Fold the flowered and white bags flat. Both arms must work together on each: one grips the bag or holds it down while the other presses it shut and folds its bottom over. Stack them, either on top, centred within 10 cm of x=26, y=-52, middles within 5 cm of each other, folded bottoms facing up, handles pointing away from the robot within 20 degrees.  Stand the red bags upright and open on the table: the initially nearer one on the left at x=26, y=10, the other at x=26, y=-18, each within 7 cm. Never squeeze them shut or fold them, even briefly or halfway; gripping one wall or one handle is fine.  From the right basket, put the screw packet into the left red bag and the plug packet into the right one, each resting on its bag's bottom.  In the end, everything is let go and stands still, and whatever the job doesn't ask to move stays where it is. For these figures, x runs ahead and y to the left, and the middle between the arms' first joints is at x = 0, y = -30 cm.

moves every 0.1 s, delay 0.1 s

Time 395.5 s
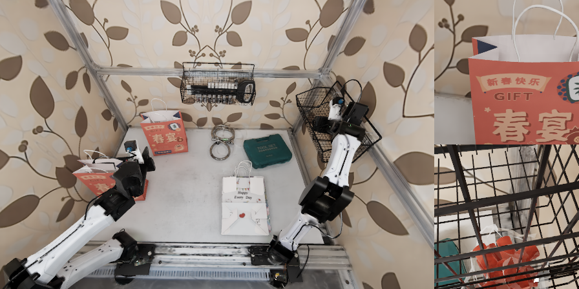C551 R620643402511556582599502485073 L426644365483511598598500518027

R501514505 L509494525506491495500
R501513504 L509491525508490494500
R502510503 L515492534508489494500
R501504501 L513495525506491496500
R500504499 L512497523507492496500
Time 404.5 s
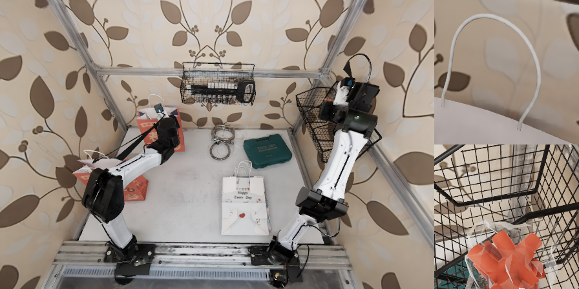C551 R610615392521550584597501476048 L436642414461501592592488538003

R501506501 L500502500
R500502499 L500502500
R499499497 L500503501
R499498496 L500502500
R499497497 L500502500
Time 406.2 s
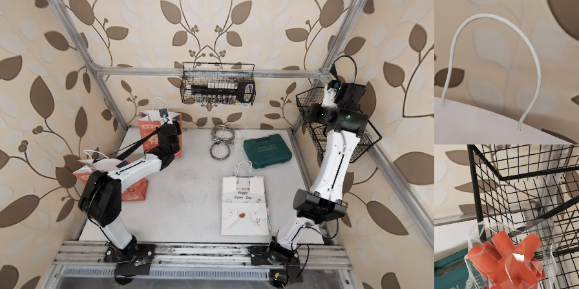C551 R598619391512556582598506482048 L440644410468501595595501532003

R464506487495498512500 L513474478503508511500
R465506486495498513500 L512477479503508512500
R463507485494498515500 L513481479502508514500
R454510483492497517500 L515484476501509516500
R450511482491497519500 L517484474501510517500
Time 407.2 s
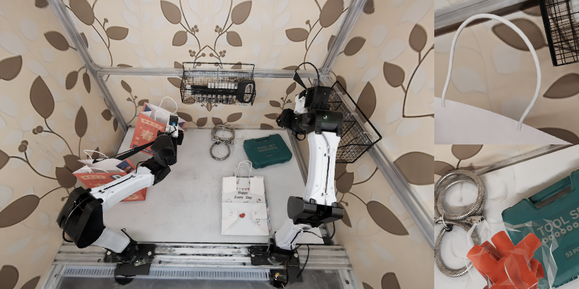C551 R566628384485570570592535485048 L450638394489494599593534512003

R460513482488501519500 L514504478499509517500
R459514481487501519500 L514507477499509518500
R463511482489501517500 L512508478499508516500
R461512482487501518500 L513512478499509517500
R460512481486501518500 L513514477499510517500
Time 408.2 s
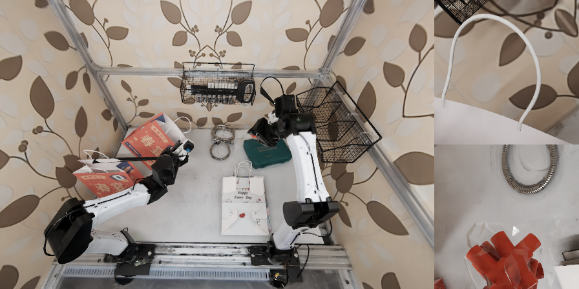C551 R537640376458577548575559471048 L459654380510504599571570490003

R459512482483498514500 L514518475500511514500
R461511483484497513500 L513517475500511513500
R458515483481496512500 L514516474500512513500
R458519484479495511500 L514516472501513513500
R460519485479495510500 L514516473501512512500
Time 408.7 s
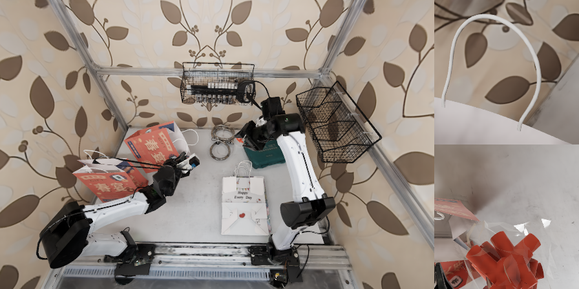C551 R523642371445576535568565465048 L464664371521511597555581479003

R458515483480495510500 L514514473501512513500
R458510482481495510500 L515510474501512512500
R459507482482494510500 L513508474501511512500
R471504487486496508500 L508506481501508509500
R476505489487497507500 L503505489501505506500
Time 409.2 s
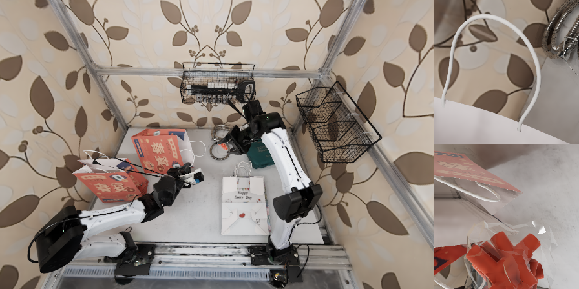C551 R507648368435575515564564458048 L470670362533516593539587471003

R478504489488498507500 L500503494501503504500
R476504488489498507500 L499501495501502502500
R477504490490497506500 L499500495
R480506492491498505500 L499500495
R484507494491498504500 L499500496
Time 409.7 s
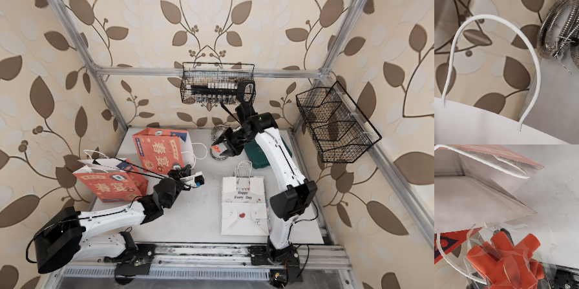C551 R501649365431572508561565455048 L470671360534517592535589471003

R485507495492499504500 L500499497
R486507494492498504500
R486507494492498504500
R486508494492498504500
R489508495492499503500
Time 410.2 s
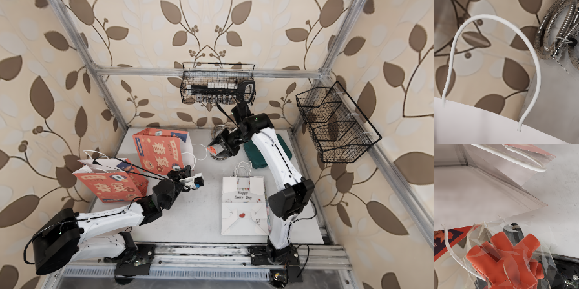C551 R496649364428569504560565453048 L470671359535517592534589471003

R491508496493499502500
R493506497494499501500
R494506497494499501500
R495505497495499501500
R495504496495499501500
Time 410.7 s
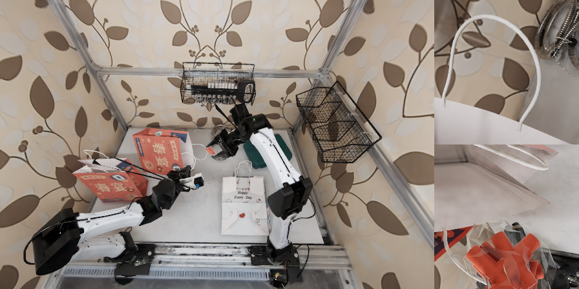C551 R495650364427569502559564451048 L470671359535517592534589471003

R496502496496499501500
R497502497497499501500
R499501498
hold
hold
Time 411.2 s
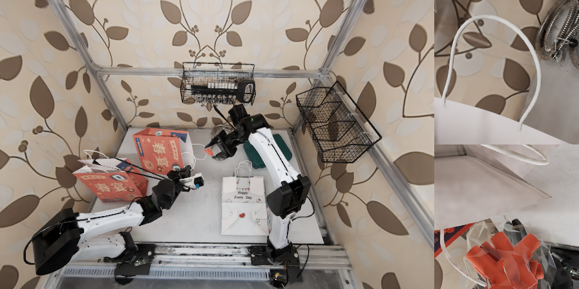C551 R494651363426568499559563450048 L470671359535517592534589471003

hold
hold
hold
R492507503499501501500
R483514506498502502500
R473520509
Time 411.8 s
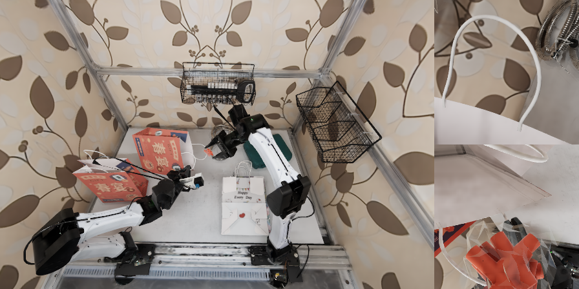C551 R493652363426567499558563449048 L470671359535516592534589471003

R467522512
R465520515
R465519517
R466518518
R466516519503502500500
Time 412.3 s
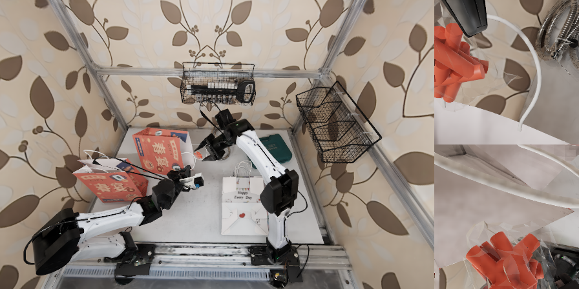C551 R480660365425566495558561446048 L470671359535516592534589471003

R470511519504502501500
R473508518505503501500
R479507516504503501500
R482505515504503500500
R483505514504502500500
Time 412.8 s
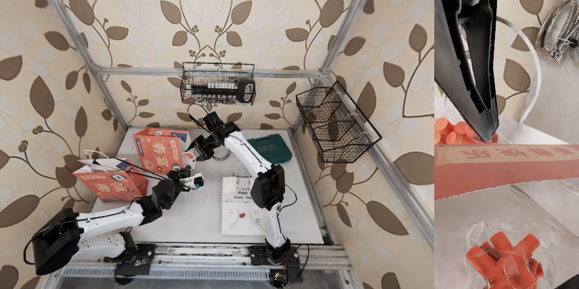C551 R470666369425566494558561446048 L470671359535516592534589471003

R484506514504502500500
R489504511504502500500
R494502509504502500500
R497499508504502500514
R498498508504502500514
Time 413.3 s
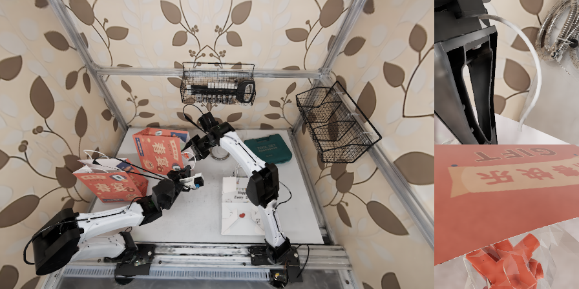C551 R465668371425565494557561446050 L470671359535516592534589471003

R498498507504502500509
R499499507504502500500
R499500506503502499500
R499500504
hold
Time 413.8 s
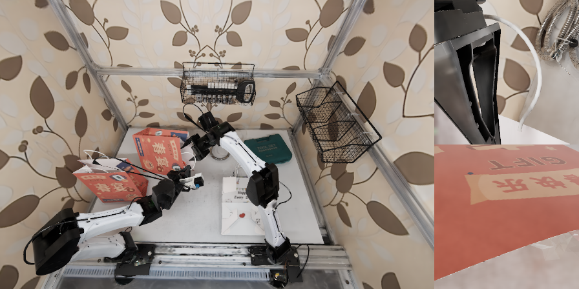C551 R465668373424565497557563447061 L470671359535516592534589471003

hold
R506499498
R513496496
R519493494
R524489492
